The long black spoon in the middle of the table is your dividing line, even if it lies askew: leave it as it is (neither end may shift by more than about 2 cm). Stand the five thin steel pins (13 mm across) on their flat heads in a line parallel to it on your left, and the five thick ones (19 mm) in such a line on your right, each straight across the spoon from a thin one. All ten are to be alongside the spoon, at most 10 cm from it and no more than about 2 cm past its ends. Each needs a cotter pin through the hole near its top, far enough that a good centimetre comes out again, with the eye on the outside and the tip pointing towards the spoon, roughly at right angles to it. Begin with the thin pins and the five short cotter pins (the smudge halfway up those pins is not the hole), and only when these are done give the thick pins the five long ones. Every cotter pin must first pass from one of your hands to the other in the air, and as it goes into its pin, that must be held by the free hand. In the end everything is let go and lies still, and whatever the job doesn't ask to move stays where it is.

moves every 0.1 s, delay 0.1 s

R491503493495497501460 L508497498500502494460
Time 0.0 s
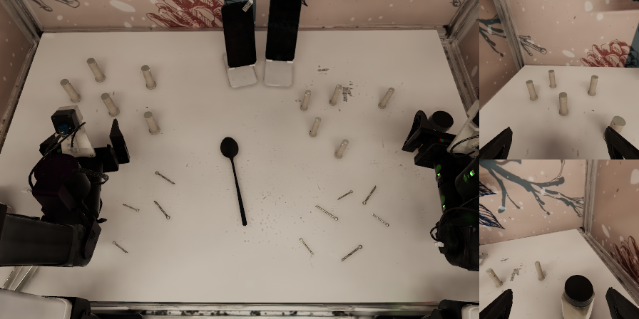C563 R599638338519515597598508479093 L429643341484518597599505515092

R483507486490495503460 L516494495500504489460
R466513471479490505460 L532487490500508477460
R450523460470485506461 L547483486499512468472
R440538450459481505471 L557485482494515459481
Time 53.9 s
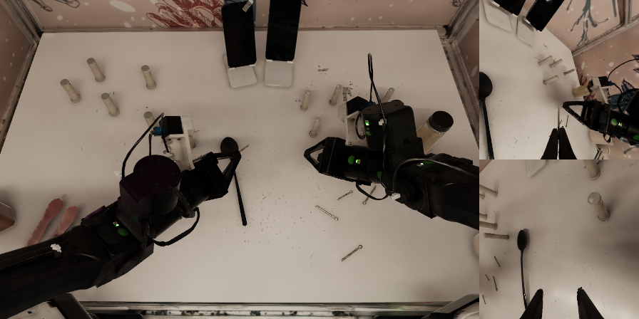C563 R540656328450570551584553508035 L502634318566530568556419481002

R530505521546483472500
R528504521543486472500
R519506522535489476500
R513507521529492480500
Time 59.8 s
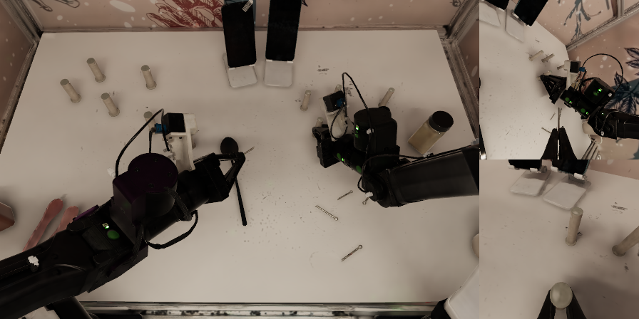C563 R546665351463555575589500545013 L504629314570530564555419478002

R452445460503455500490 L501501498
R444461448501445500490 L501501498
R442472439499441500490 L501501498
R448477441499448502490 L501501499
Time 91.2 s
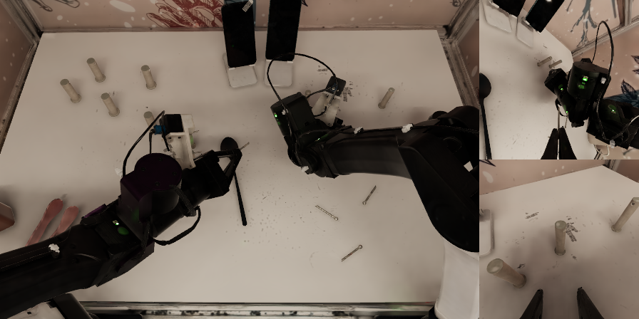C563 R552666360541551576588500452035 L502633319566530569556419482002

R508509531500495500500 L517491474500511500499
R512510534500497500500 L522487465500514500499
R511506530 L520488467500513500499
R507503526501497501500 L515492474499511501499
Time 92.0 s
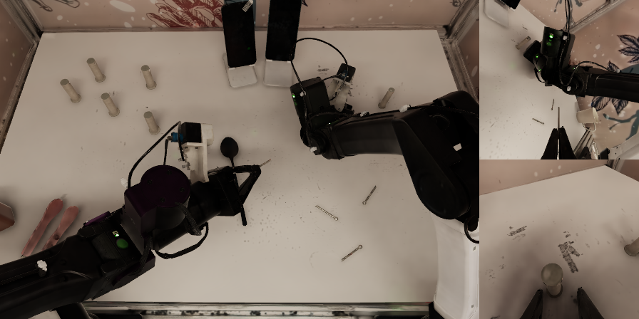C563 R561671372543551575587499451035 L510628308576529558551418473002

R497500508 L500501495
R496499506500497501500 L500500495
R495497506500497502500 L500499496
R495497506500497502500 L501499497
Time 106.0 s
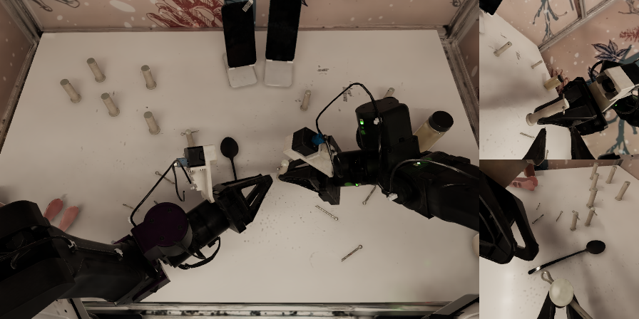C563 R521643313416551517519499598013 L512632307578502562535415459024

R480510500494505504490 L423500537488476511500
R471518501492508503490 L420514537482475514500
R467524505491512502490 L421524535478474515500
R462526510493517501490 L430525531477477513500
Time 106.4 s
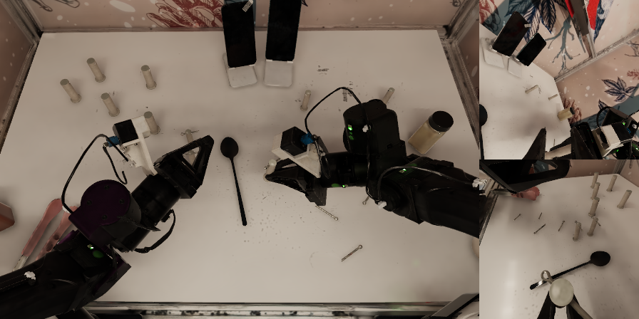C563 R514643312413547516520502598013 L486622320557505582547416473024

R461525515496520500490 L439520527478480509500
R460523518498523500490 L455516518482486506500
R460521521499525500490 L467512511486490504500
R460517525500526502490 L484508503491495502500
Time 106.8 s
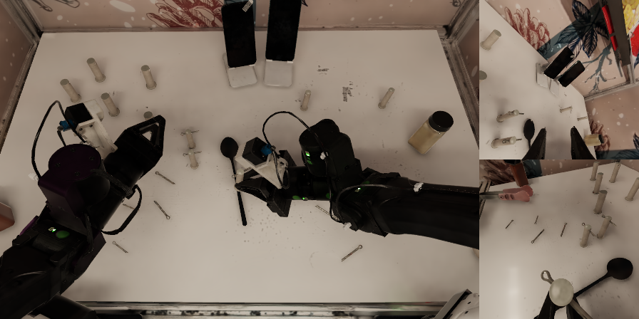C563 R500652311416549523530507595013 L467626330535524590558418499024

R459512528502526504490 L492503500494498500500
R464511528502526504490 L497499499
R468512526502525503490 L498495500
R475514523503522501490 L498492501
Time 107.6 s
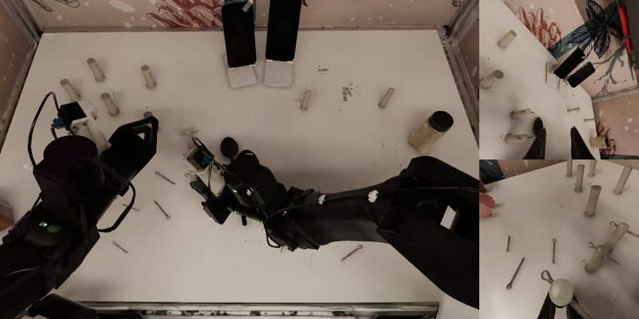C563 R479662317427550546556505583013 L464627331533530590559419506024

R500520511503509496490
R501518508502507497490
R500516508502506498490
R500514507502506499490
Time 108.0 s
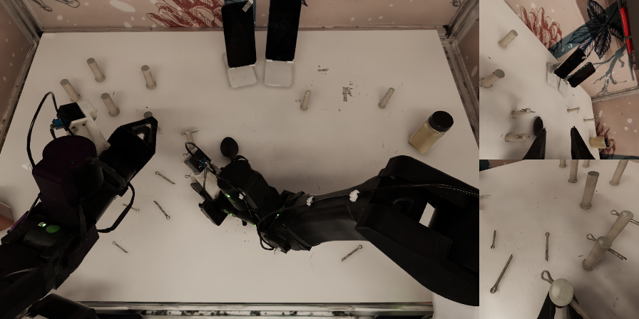C563 R479667318431552550559502581013 L464628330533531589558419507024

R500513507502505499490
R500510506502505500490
R500509506502505500490
R500507506502505500490
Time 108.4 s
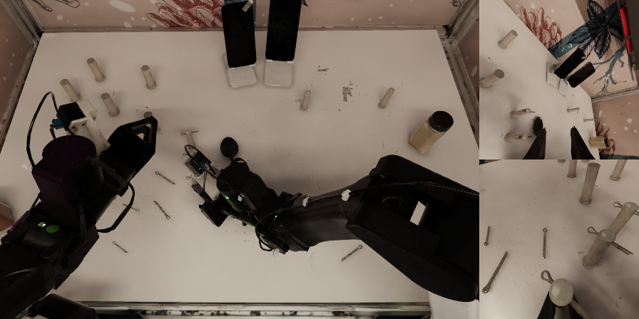C563 R479669319431553550560501580013 L464628330533531589558419507024

R500507505502504500490
R500507505502504500490
R500507505502504500490
R501506504501504499490
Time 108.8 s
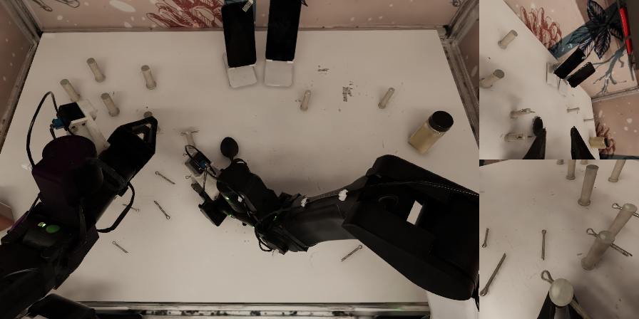C563 R479670319432552552561501580013 L464628330533531589558419507024

R501502503501503500490
R501501502
R501502501
hold
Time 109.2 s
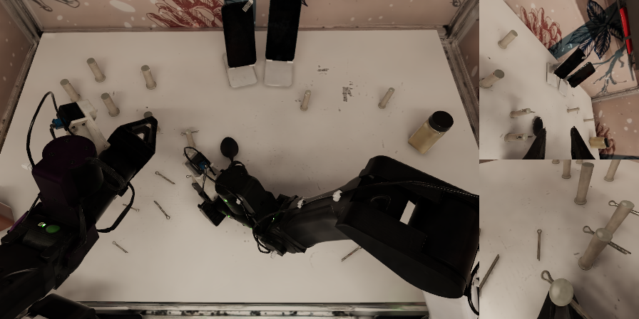C563 R479671320433551554563499578013 L464628330533531589558419507024

hold
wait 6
R500501499499500499515 L497505497495499501491
R500501499499499499515 L494511494489498502491
R500501499499500499513 L487524486476495503494
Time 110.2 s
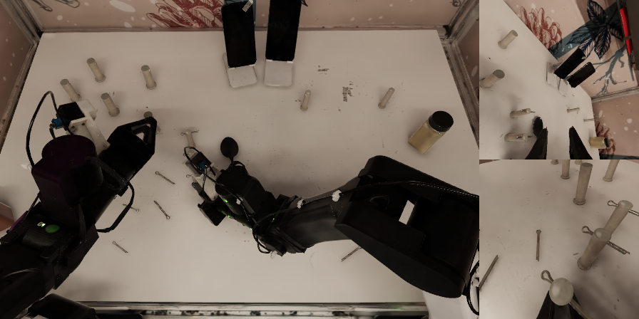C563 R479671320433551555563500577020 L463627330532531589558419507019

R500501499 L481538479464492504500
R505500496 L476553470452489505500
R509497493 L472565463445486505500
R518497486495501497500 L470575456439484506500
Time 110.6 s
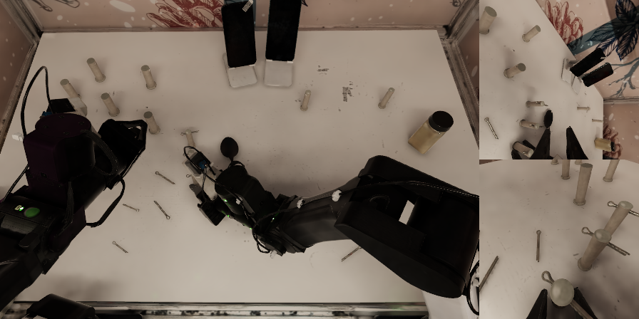C563 R479671320433551555563500577027 L459630329525553581558425531016

R526496480492502497500 L469577449438482506500
R533479478491504499500 L469571445439481506500
R537466479490505500500 L469564443440480506500
R548464486482512499500 L473557446447481506500
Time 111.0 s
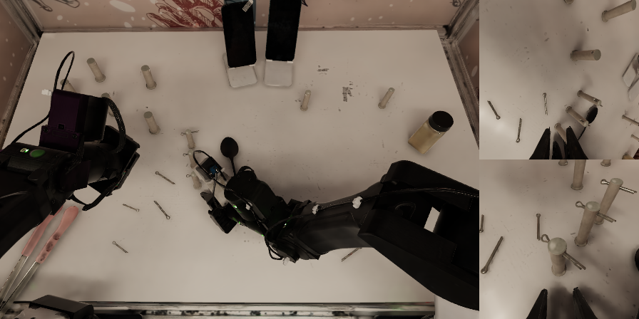C563 R486669315436557552565503576027 L450648322511589545552457573016

R557470493474520496500 L477553449453483506500
R569485494464528493500 L486543456467488504500
R579498493457533489500 L491535466479492503500
R581502489454538488500 L495521474487496502500
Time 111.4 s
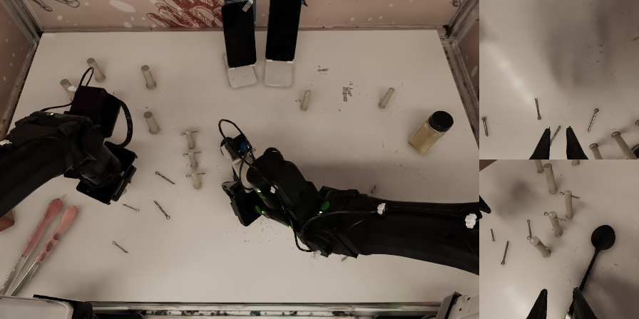C563 R500655314445566551578518560027 L444662314503599510542490590016

R581501483453540488500 L496516476490497502500
R576501479456540489500 L496513477490498502500
R572501476460538489500 L496513476489498502500
R558501475469530491500 L496512476489498502500
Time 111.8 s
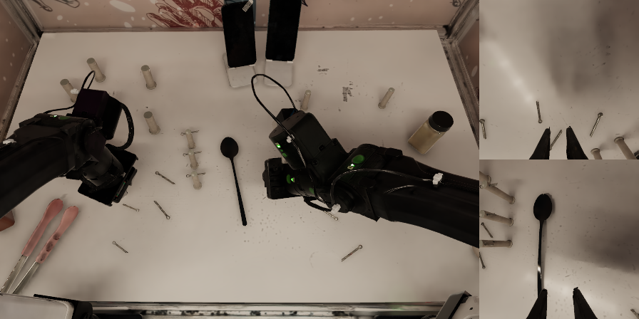C563 R520653316468587538595528515027 L444664314503599510540490591016

R545500477476523492500 L496512476489498502500
R529499480484514495500 L497511479490498502500
R518497485490508497500 L497507483493499501500
R512498489494504498500 L498503490496499501500
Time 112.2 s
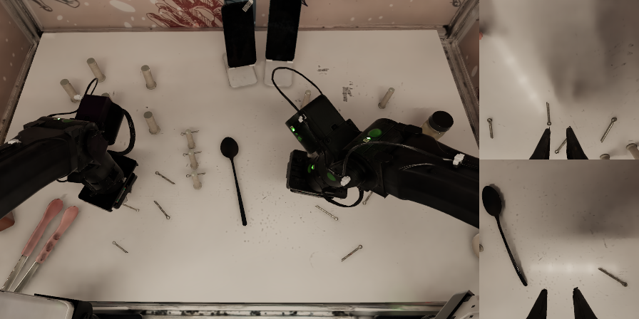C563 R531653312481595524597523488027 L444666311502600504539496592016

R509497492496502498500 L499500495
R508496494
R507496495
R506496496 L500499502
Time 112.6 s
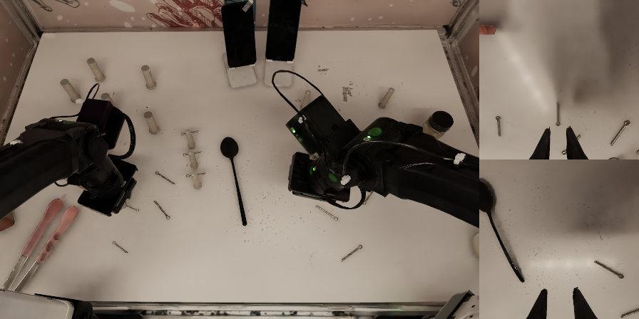C563 R532653310482596521597521485027 L443667308501600500538499592016

R504496498 L500499502
R502496499 L500499502
R500498500 L500499502
L500499502
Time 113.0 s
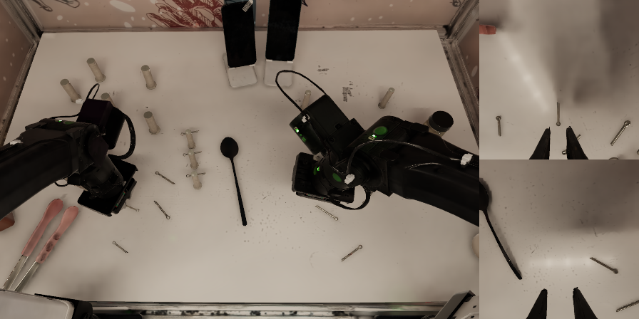C563 R533652309483597520597520484027 L443667308501600500538499592016

L500499502
L500499502
L500499502
L500507502501500500508
L500516501500500500508
L499520500500500500505
L499521499
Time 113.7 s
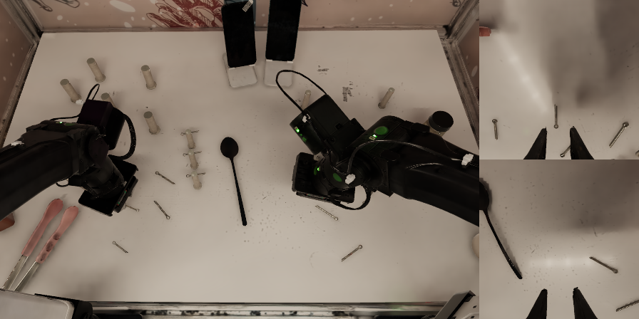C563 R533652309483597520597520484027 L443669309501600501538498592023

L500518500
L500515502
L500512501
L500509499
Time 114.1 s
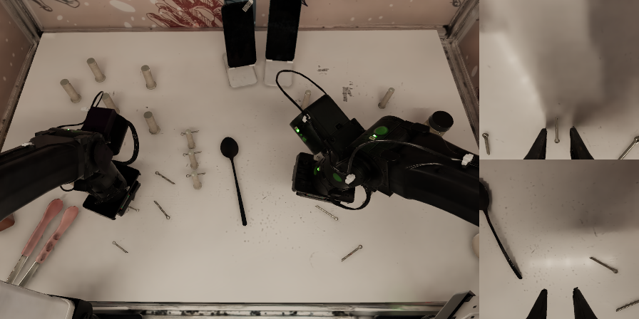C563 R533652309483597520597520484027 L443673309501600501538498592023

L499506499
L499506498
L499505497
L499505497
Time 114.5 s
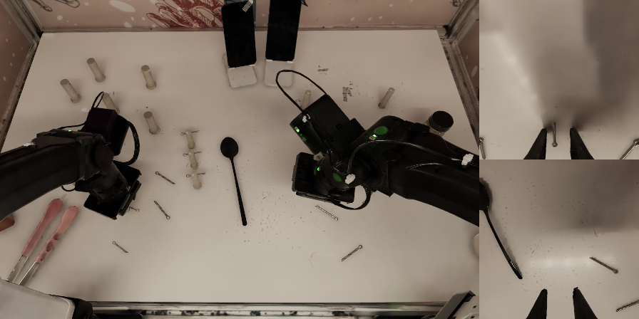C563 R533652309483596520597520484027 L443673309501600502538497592023

L499505497
L499503498
L499503498
L499503498
L499503498
L499503498
L499503498
L499503498
L499503498
L499503498
L499503498
L499503498499500500477
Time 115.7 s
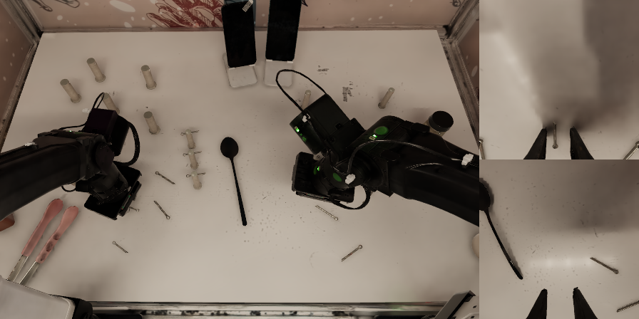C563 R533652310483596520597521484027 L443674309501600502538498592023

L499503498499500500477
L500503499499500500492
L500503500
L501503500
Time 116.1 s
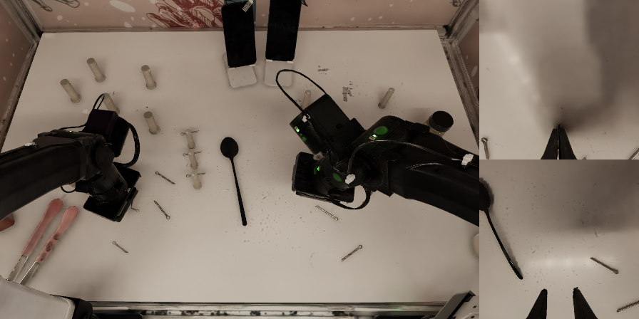C563 R533652310483596520597521484027 L443674308500600500538499592002

L500503500
L500503500
L500503500
L501490501
L502476502
L524471489500512500499
L547468478501523499499
L568474462501536499499
L575483453500540499499
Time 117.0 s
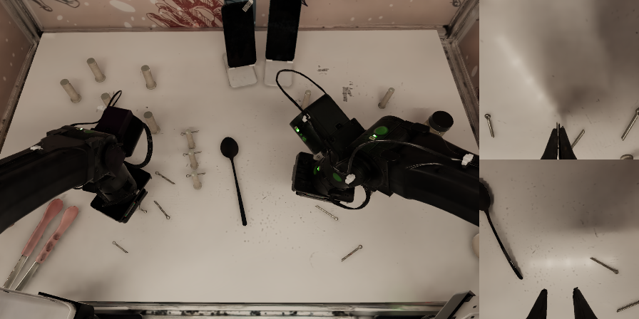C563 R533652310483596520597521484027 L452668305500600501552499585002

L573491449498540500499
L571494450498539501499
L561495459499532500499
L555496469500526500499
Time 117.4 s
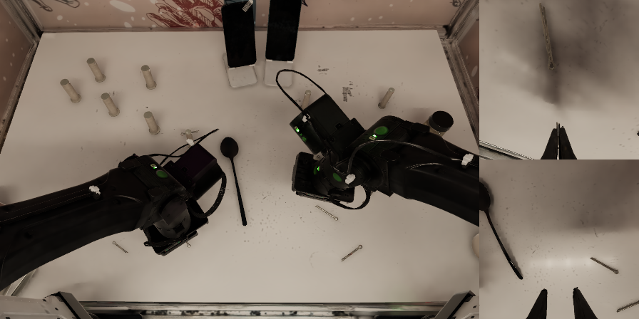C563 R533652310483596520597521484027 L477667288500600500586500550002

L537504483501515499499
L524512492501508498499
L512513499502502498499
L507511501
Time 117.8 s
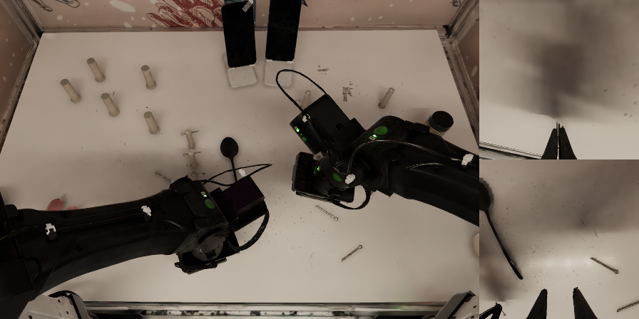C563 R533652310483596520597521484027 L488671282499600499594501533002

L505507501
L505506501
L504503500
L503501499
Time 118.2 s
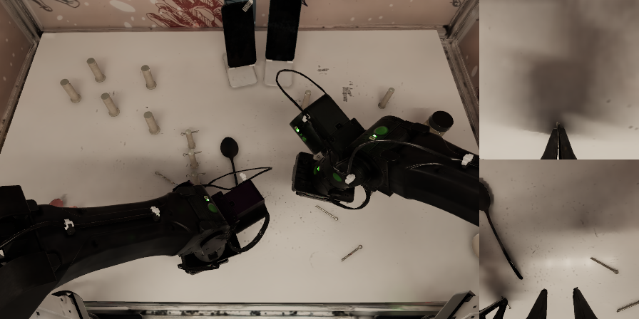C563 R533652310483596520597521484027 L489674282500600499594500534002

L502501499
L502501499
L502501499
L502501499
L502501499
L502501499
L502501499
L502501499
L502501499
L502501499
L502501499
R500500500500500500488 L502501499500501499524
R500500500500500500488 L502501499500501499524
R500500500500500500493 L502501499500501499517
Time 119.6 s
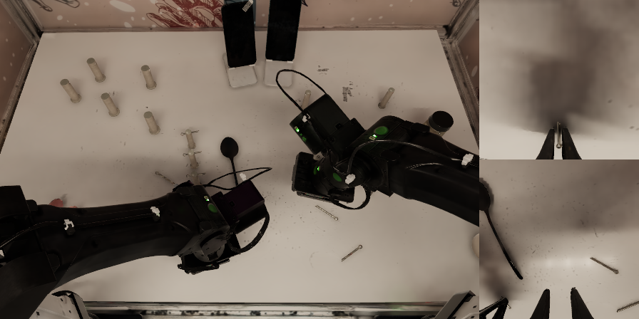C563 R533652310483596520597521484019 L488674282500600499594501534016

L504501499
L504501499
L504501499
L503501499
L503501499
L503493499
L503486499
L502468502502500497500
L501451506503499495500
L493439525512494484500
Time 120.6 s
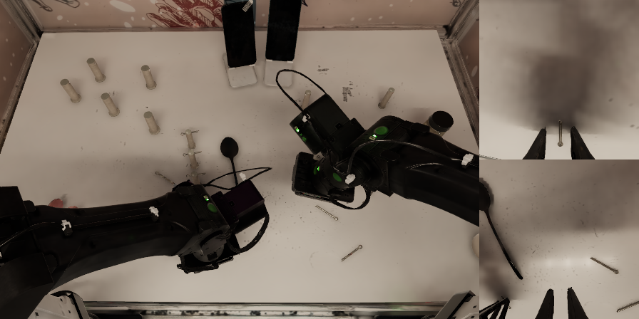C563 R533652310483596520597521484015 L488672282500600500594500534024

L483437541521490475500
R491502494499497499500 L471444552528487472500
R482503489498493498500 L470451555533488473500
R464506477496486496500 L476453559538490476500
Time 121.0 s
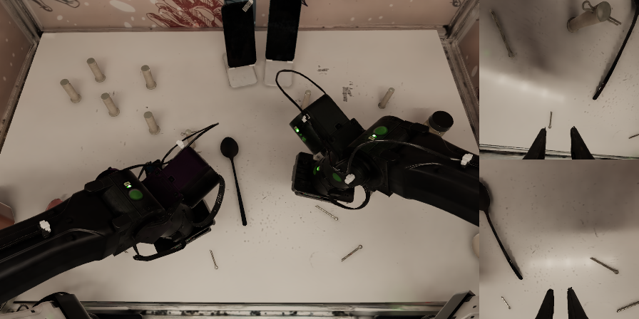C563 R532653309483597520597520485015 L481655294522595521585471544024

R448508467494480494500 L479449564543491477500
R438510459493477491500 L481444567547492480500
R436512455492476489500 L481439570551492483500
R439512453492478488500 L485437565550494487500
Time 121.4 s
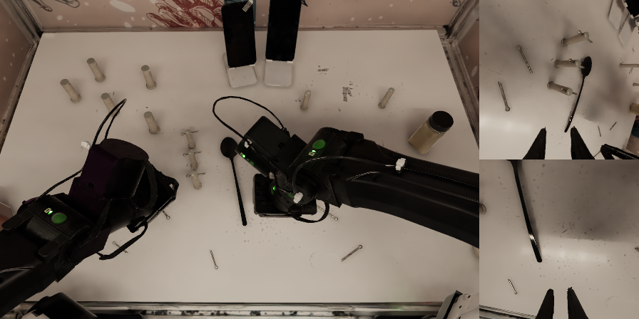C563 R514656300485598511599515506015 L470646310532575557569440540024

R442512453493479487500 L487436560549495489500
R454515458494483487500 L493438548543497492500
R464520464494486487500 L496442538536498494500
R487523477496492489500 L502450525527500496500
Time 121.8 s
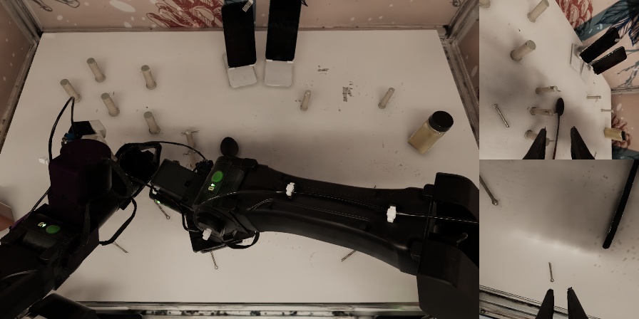C563 R490660287491600504596508529015 L463639325531549582561424522024

R502523488497497492500 L502458516520501497500
R510515494498499494500 L502467510515501498500
R510509496498499496500 L501474506511501498500
R508507497499500496500 L502478504509501499500
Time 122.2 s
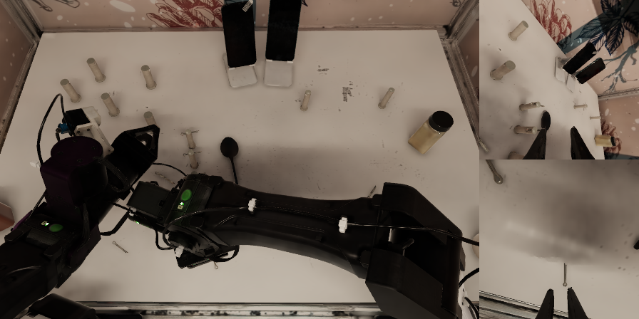C563 R487665283496600501594503533015 L463632330532537587559420513024

R508507497499500496500 L502480504508501499500
R508507497499499496500 L502482503507501499500
R509507498498500496500 L501485502506501499500
R508506498499500496500 L501489501504501499500
